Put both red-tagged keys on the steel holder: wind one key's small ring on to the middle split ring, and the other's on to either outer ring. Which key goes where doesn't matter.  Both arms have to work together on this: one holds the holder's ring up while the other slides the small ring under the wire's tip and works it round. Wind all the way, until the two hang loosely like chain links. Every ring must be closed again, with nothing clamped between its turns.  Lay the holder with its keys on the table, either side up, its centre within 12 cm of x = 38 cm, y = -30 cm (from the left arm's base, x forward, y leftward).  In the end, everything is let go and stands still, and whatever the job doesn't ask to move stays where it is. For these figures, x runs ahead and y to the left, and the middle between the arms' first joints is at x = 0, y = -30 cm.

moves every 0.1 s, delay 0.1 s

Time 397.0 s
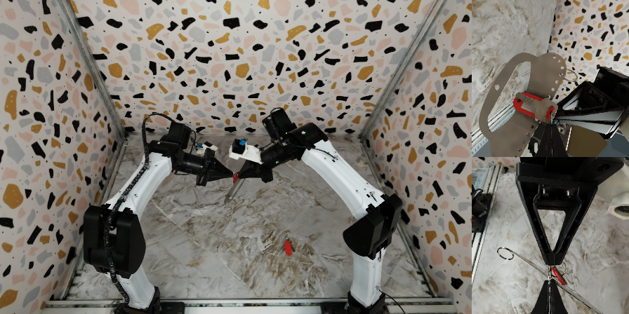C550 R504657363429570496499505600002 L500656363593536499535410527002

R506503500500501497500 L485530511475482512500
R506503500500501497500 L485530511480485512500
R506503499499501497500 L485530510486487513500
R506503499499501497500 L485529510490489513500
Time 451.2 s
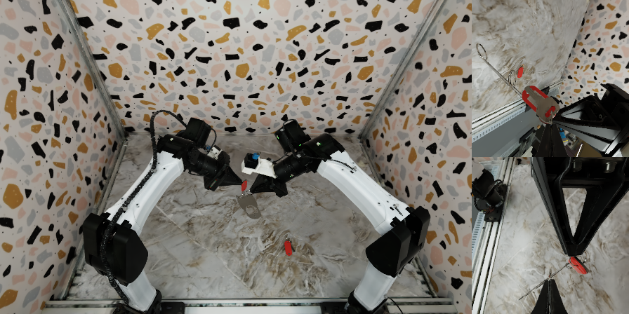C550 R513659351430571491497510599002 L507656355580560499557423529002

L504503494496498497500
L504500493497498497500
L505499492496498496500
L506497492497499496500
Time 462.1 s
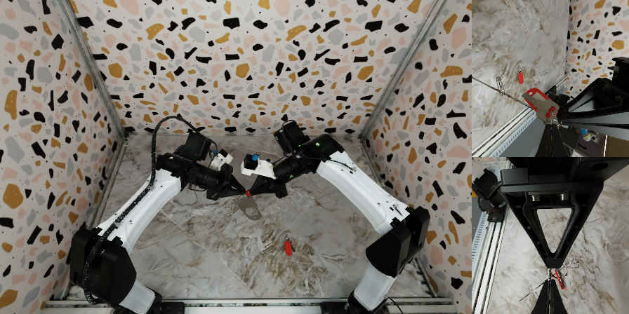C550 R513659350430571489495511599002 L509658349584554502554416500002

R501500504 L494507498
R501500504 L494506498
R501500504 L493506498
R501500504 L494506498
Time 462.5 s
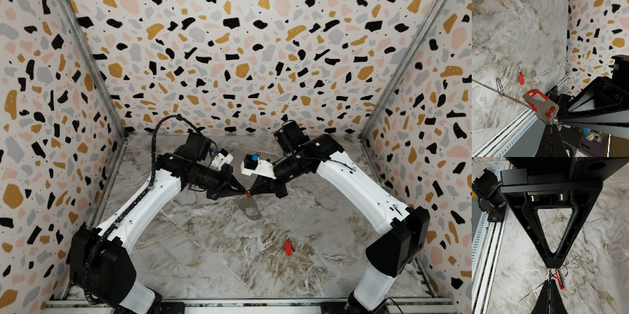C550 R513659350430571489495511599002 L509658349584554502554416499002

R501500504 L494507498
R501500504 L493508498
R501500504 L493509499
R501500504 L493510500497500502500
R501500504 L493511501497500502500
R501500504 L493512501497500502500
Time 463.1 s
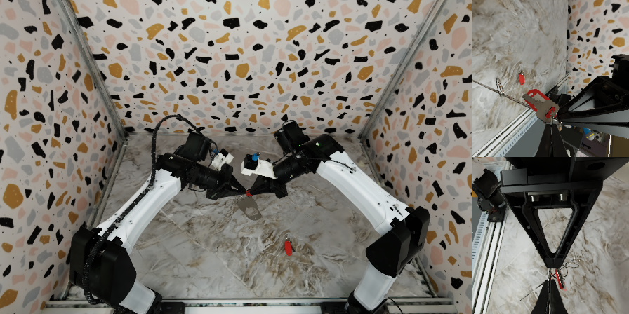C550 R513659350430571489495511599002 L509658349584554502554416498002

R501500504 L493514502497500502500
R501500504 L493513502497500502500
R501500504 L493513502497500502500
R501500503 L493513502496500502500
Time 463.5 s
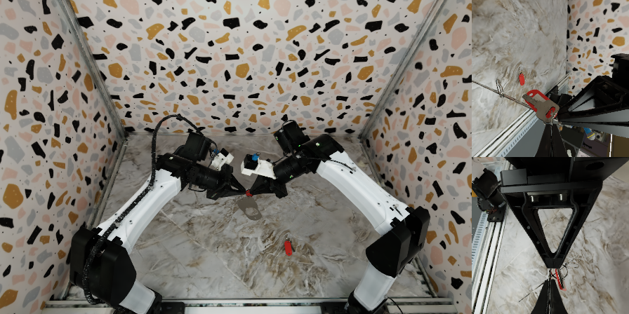C550 R513659350430571489495511599002 L509658349584554502554416497002

R501500503 L493513502496499502500
R501500503 L493513502496499502500
R501500503 L493513502496499502500
R501500503 L493513502496499502500
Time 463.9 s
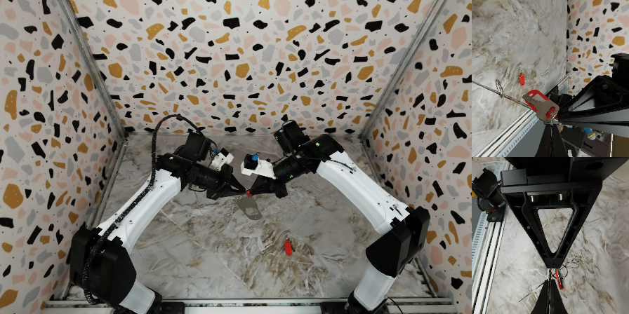C550 R513659350430571489496511599002 L509658349584554502554416496002

R501499503 L493513501495499502500
R501500503 L494513502500502502500
R501499503 L495513502505505502500
R501499503 L496513503510507502500
R501499503 L497513503512508502500
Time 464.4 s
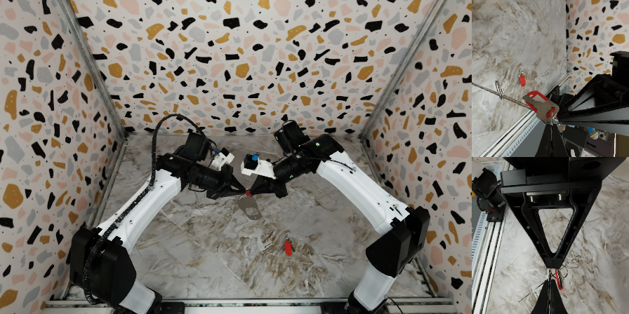C550 R513659350431571489496511599002 L509658350585553502553416490002

R501499503 L498513503514509502500
R500499502 L498513503515509502500
R500499502 L498513503511507503500
L497513502506504503500
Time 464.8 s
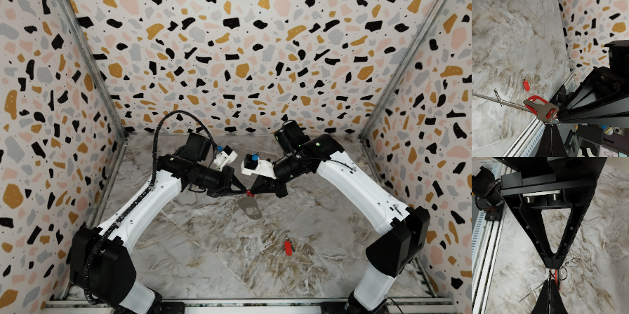C550 R513659351431572490496510599002 L509659350585552502551418473002

R499498500 L496513502502502503500
R499498500 L496513502500501503500
R499498500 L496513502499501503500
R499498500 L496513502499500503500
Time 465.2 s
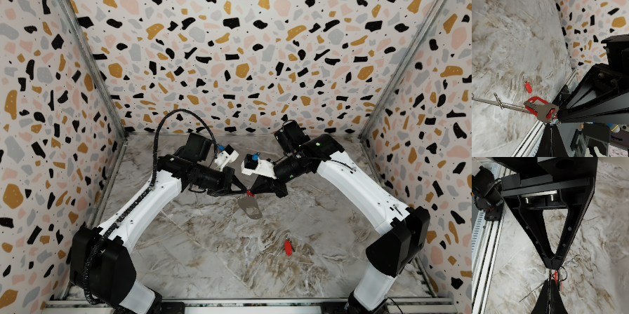C550 R513659351431572490496510599002 L510658350585552502550419470002

R499498500 L496513502499500503500
L496513502498500503500
R499498500 L497513502494497503500
L497513503490495503500
L498514504486493503500
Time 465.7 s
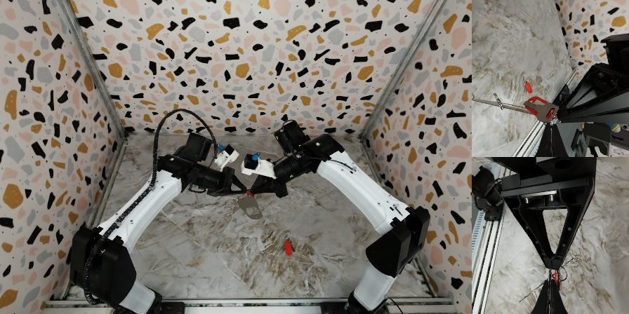C550 R513659351431572490497510599002 L510658350585552502551419471002

L499514505483492504500
L499514506481491504500
L500514507481490504500
R498499499 L499515507480490504500
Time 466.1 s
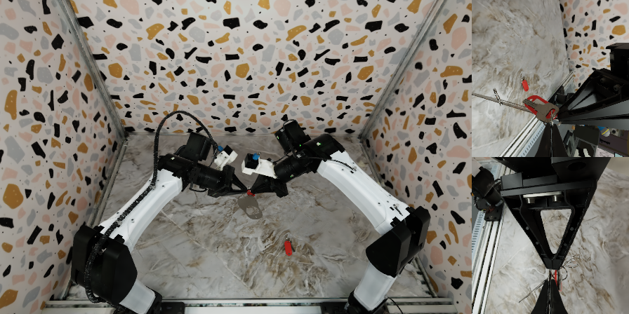C550 R514659351431572491497510599002 L510659351585553502552416484002

R498499499 L499515507480490503500
R498499499 L499515507484493503500
R498499499 L499514506489495503500
R498499498 L499514506492496504500
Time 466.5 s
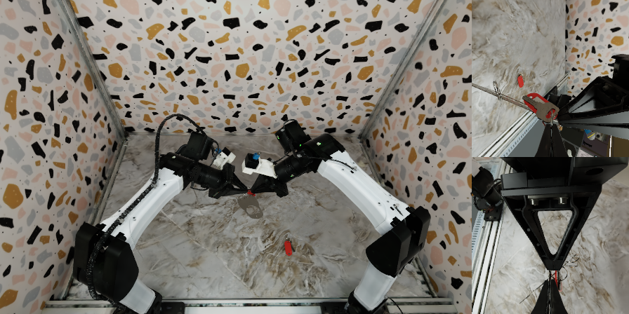C550 R514659351431572491497510599002 L510659351585552501552415497002

R498499498 L498514506494497504500
R498499498 L498514506495497504500
R498499499 L498514507495498504500
R498499499 L498514507495498504500
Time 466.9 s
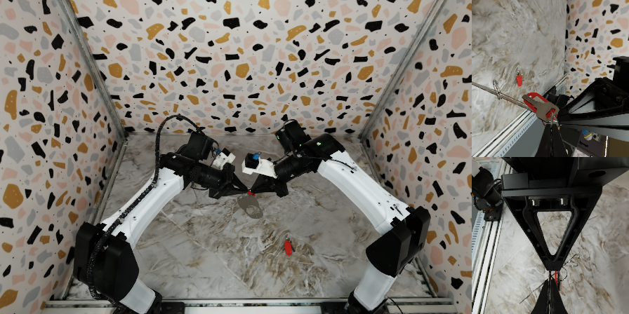C550 R514659351431572491497510599002 L510659351585552501552415499002

R498499499 L498514506496498504500
R498499499 L498514506496498504500
R498499499 L498514507496498503500
R498499499 L498511506496498503500
R498499499 L498508505496498503500
R498499499 L498506504496498504500
L498503504497498503500
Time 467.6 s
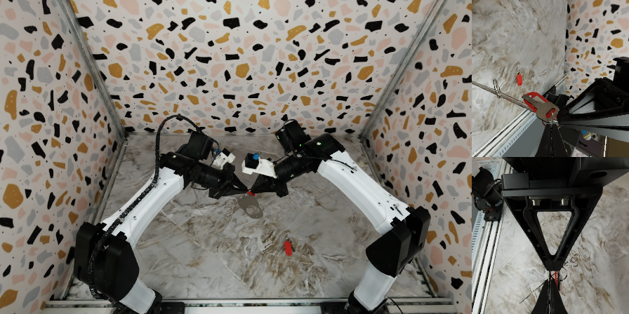C550 R514659351431572491497510599002 L510659351585553500553415501002

L498502504497498503500
L498501503497499503500
L499499503497499502500
R501502501 L499498503
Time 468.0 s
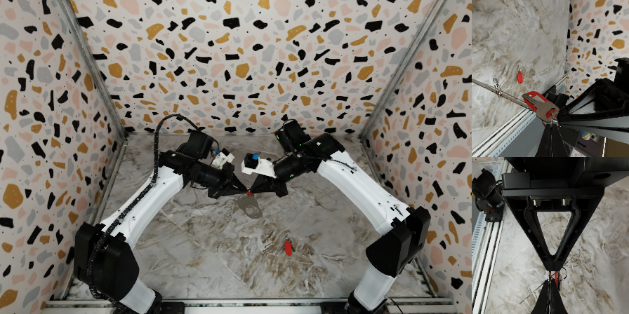C550 R513658351430571490496510599002 L509658350584555500555416503002

R501504501 L500499504493497501500
R502505502 L500499504488494501500
R502505502 L501500505482490501500
R503506503501501497500 L501501505478488500500
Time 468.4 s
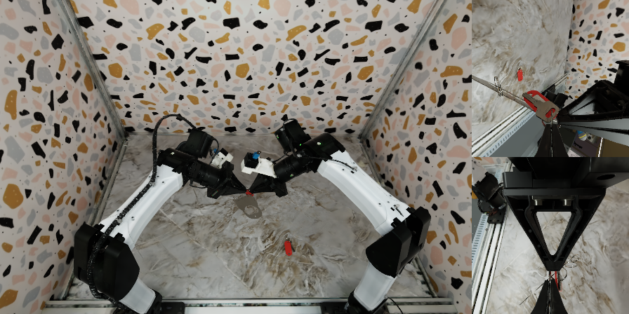C550 R513657350429570489495510599002 L509657350583556500556418511002

R503506503501502497500 L501502505475487500500
R503506503500502497500 L501502505474486500500
R503506503500502497500 L501503505473486500500
R503507503501502497500 L501503505472486500500
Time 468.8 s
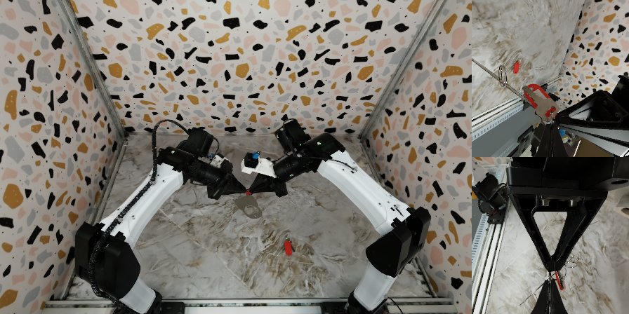C550 R512657350429570489495510599002 L509657350583556499553423535002

R503506503501502497500 L501503505472486500500
R503506503500502497500 L501503505471485499500
R503506502 L501502504473486499500
R502505502 L501501504475487498500
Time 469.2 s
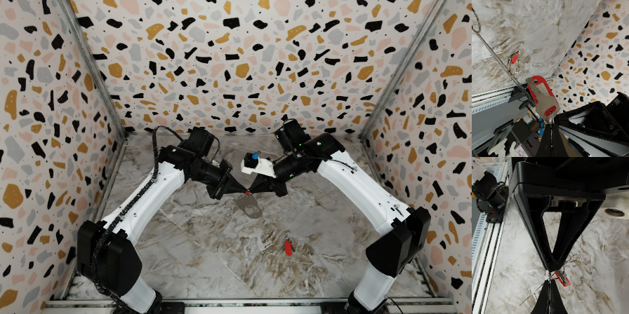C550 R513658350430570490496509599002 L509657350582557498547434558002

R502505501 L501501504478489498500
R502505501 L501501504480491498500
R502505501 L501500504485494497500
R502504500 L501500503489497497500
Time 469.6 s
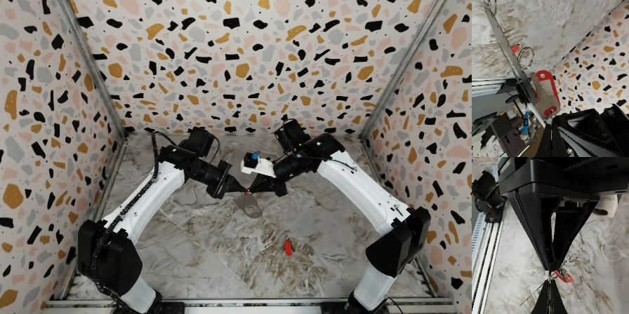C550 R513658351430571491496509600002 L509658350582557497541444572002

R502504500 L501500503492498497500
R502504500 L501500503494499498500
R502504500 L501499503495500497500
R502503500 L501499503496500497500
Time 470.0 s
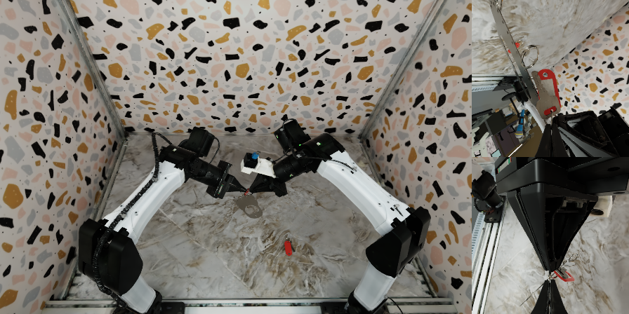C550 R513658351430571491496509600002 L509658350582557497540446574002

R502503500 L501498503496500497500
R502502500 L501498503496500497500
R502502500 L501498503497500497500
R502502499 L501498503
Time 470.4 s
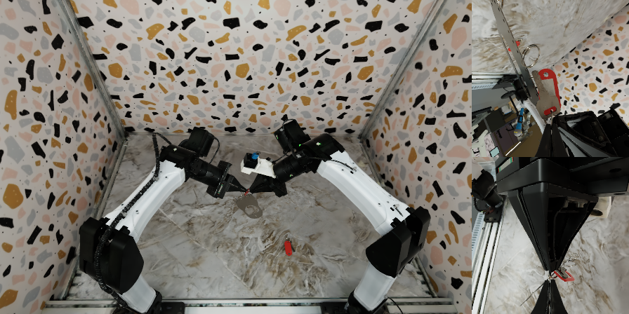C550 R513658351430571491497509600002 L509658350583555495539448576002

R501502499 L500497502
R501501499 L500497502
R501501499 L500497502
R501501499 L500497501
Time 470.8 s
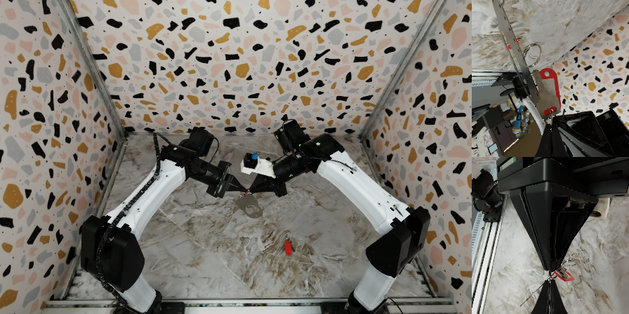C550 R513659351430571491497509600002 L509658350583555494539449577002

R502501499 L500498501
R501501499 L500498501
R501501499 L500499501
R501501499 L499500501
R501501499 L498501501
R501501499 L497502502
R501502499 L497503502
R501502499 L496505502
R502502498 L496506502
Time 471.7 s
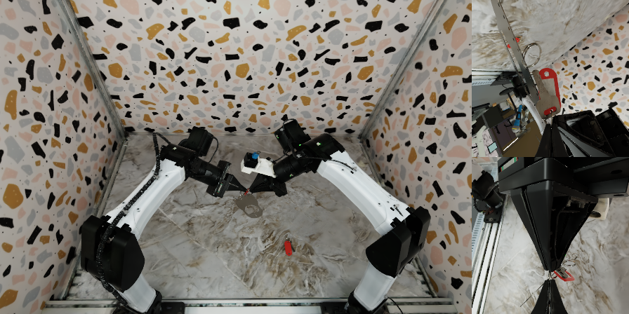C550 R513658351430571491497509600002 L509658350584554494538449577002

R502502498 L496507502
R502502498 L495508502
R502502498 L495509502
R502502498 L495509502
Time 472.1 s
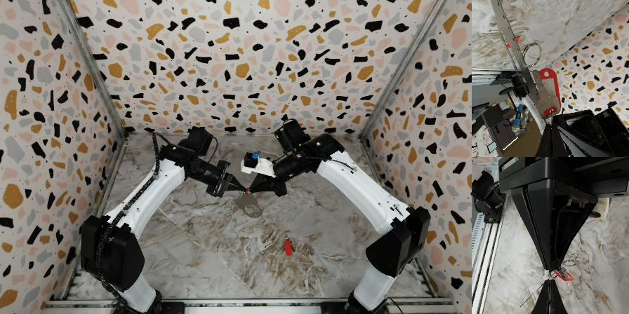C550 R513658351430571491496509600002 L509658350584553494538449577002

R502502498 L495509502
R502502498 L495509502
R501502499 L496510502
L497509501
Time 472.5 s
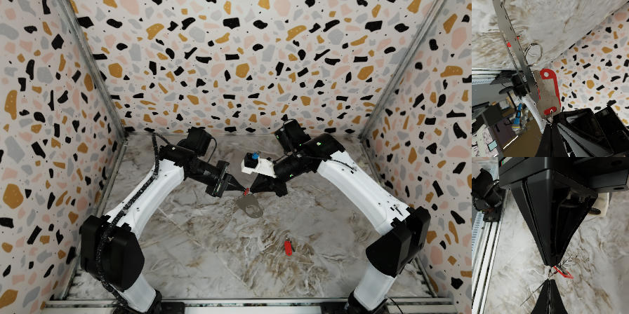C550 R513659351431572491497510600002 L509658350585552493538448577002

L496508502501499503500
R498499499 L496507502501499504500
R498498499 L496506502500498504500
R498498499 L497506501500498504500
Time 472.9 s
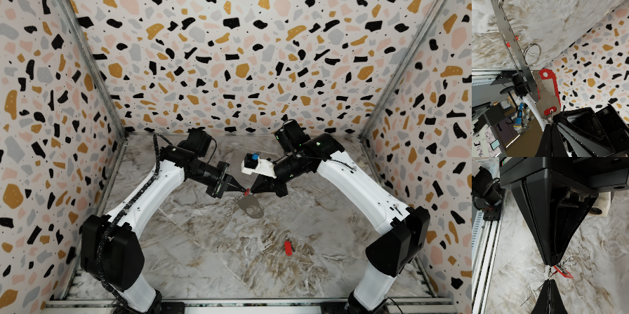C550 R514659351432572491498510599002 L509659350585551493538447576002

R498498499 L496505502500498504500
R498498499 L496505502500498504500
R498498499 L497504502500498503500
R499497499 L498504501500499503500
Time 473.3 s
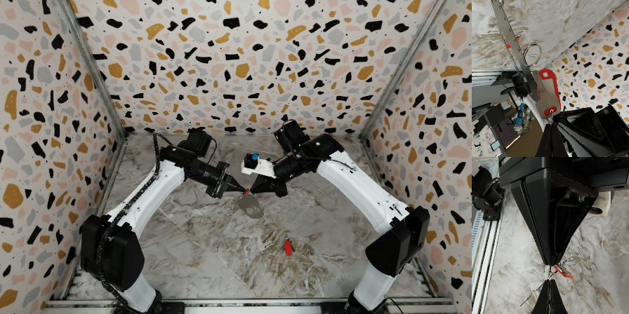C550 R513660351431572491498510599002 L509659350585552493538447576002

R499496498 L498503501
R499496498 L498503501
R499496498 L498502500
R499496498 L499502500505502502500
R499496498 L499502500510505501500
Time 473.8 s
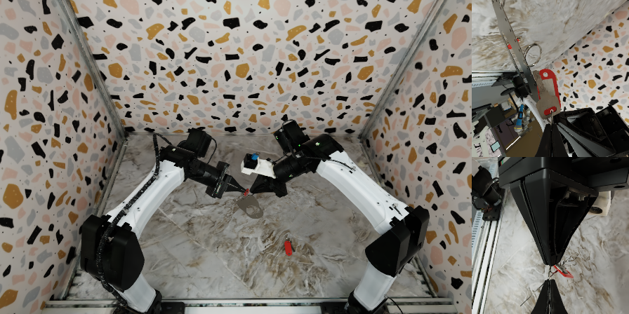C550 R513660351431572491497510599002 L508659350585553494539447575002

R500496499 L499502501514508501500
R500497499 L499502502517509501500
R500497499 L500502501518510500500
R500497499 L500502502519511500500
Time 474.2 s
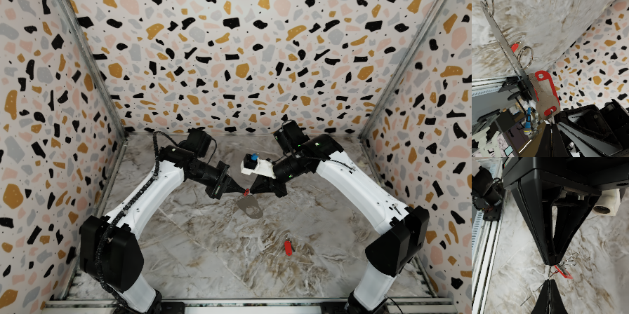C550 R513660351431572491497510599002 L508659350584553494544437564002

R500497499 L500502502519511501500
R500497500 L500503502520511500500
R500497500 L500503502520511501500
R500497500 L500503502520511501500
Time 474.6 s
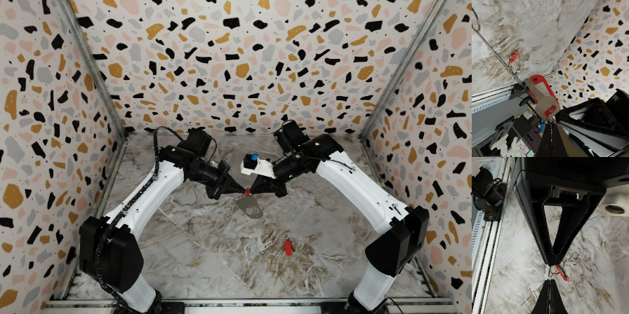C550 R513660351431572490497510599002 L508659350584554495549427548002

R500498500 L500503502520511501500
R500498500 L500503502520511500500
R500498500 L500503502515508500500
R500498500 L500504502510505501500
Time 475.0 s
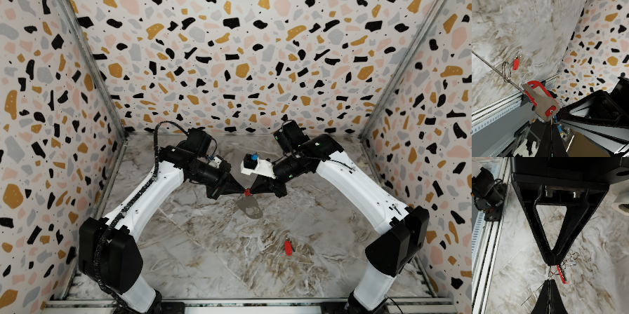C550 R513659351431572490497511599002 L508659350584554495553420530002

R501498501 L500504502505503501500
R501498501 L500504502503502501500
R501498501 L500504502
R501498501 L501504502
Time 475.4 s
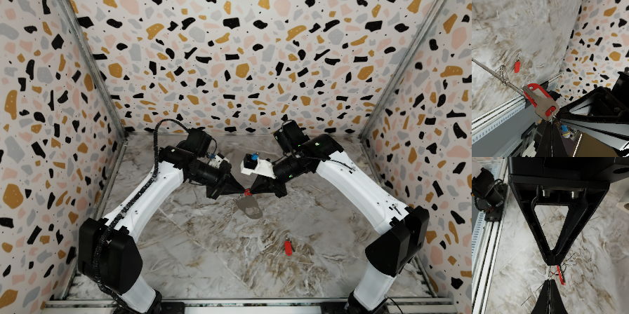C550 R513659351431572490497511599002 L508659350584554496553419525002

R501498501 L501504503
L501504503
L501504502
L502505501
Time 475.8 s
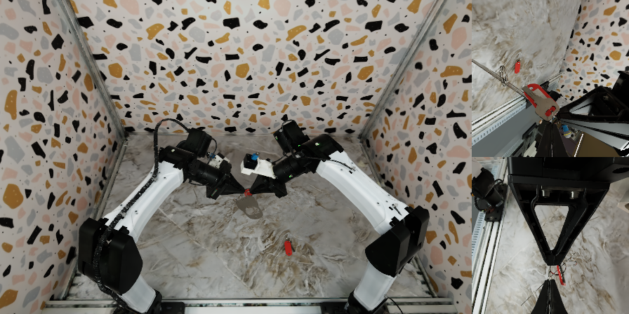C550 R513659351431572490497511599002 L508659350584554496554419524002

L503505500
L504506500
L504506499
R499498501 L504506499
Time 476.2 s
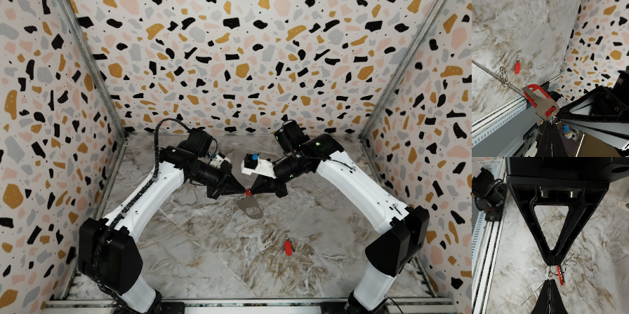C550 R514660351431572490497511599002 L509659350584554496554419523002

R498498501 L503506499
R498498501 L502506499
R498498501 L502506499
R498498500 L501505499
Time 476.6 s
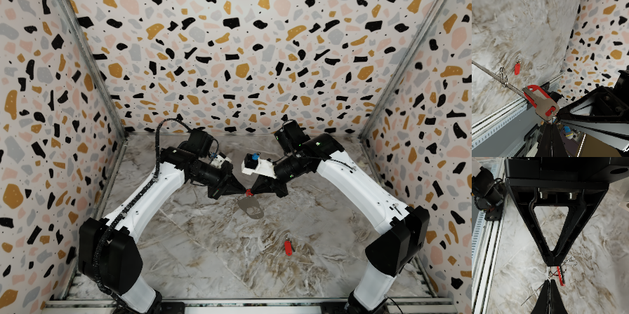C550 R514660351432572490498511599002 L509659350584554496554419522002

R498498500 L501505499
R498498501 L501505499
R498498501 L501505498
R498498500 L501505499
R498498500 L502505498
R498498500 L504505498497499501500
R498498500 L505505497497499501500
R498498500 L505505496497499501500
R498498500 L506504496
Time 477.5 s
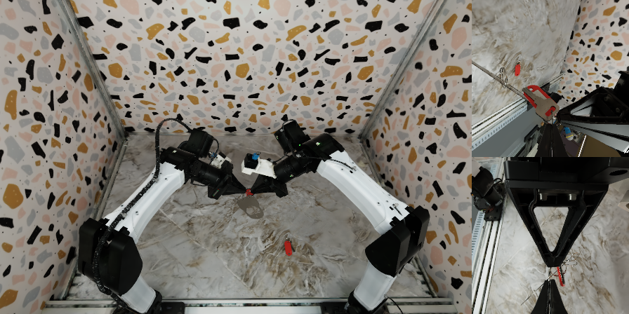C550 R514660351432572491498511599002 L509659351583555498554419522002

R498498500 L507505496497500500500
R498498500 L508504496497500500500
R498498499 L509504495497500500500
R498498499 L508504495497500500500
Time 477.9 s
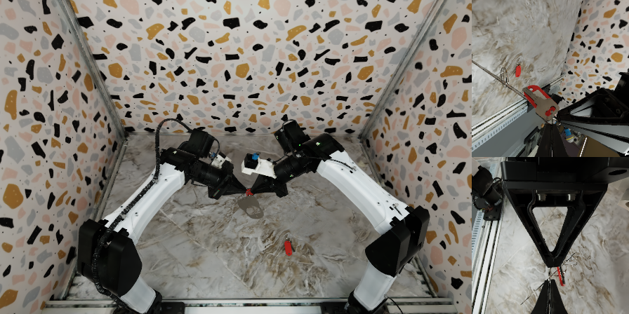C550 R514660351432573491498510599002 L509659351583556499555420523002

R498498500 L508504495497501499500
R499498500 L508504495496501499500
R499498500 L508503494496502499500
R499498499 L507503494496502499500
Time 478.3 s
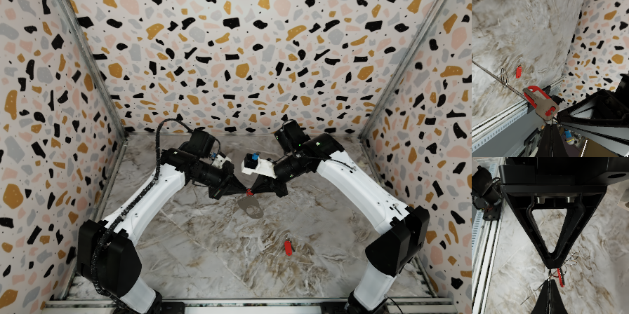C550 R514660351432572491498510599002 L510659351582557499555420523002

R499498499 L507503494496502498500
R499498499 L507503494496502498500
R499498499 L507503494496502498500
R499498499 L507499494496502498500
L507496493496502498500
L508492493496502498500
L508488492496502498500
L508486492496502498500
R500502500 L509485492497502498500
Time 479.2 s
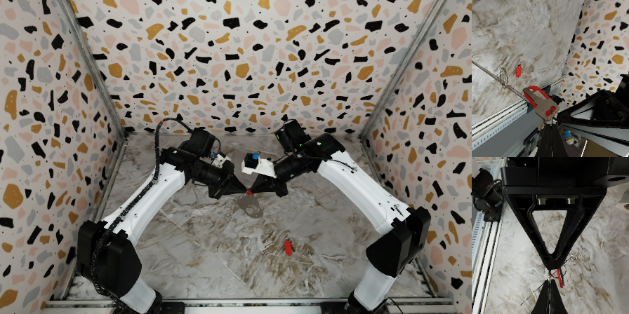C550 R513658351430571491497509600002 L510658350582558500556421523002

R500505501 L509488493490498498500
R501507501 L509490493484494497500
R502508501 L509492494479491496500
R503508502499501497500 L510493494476490496500
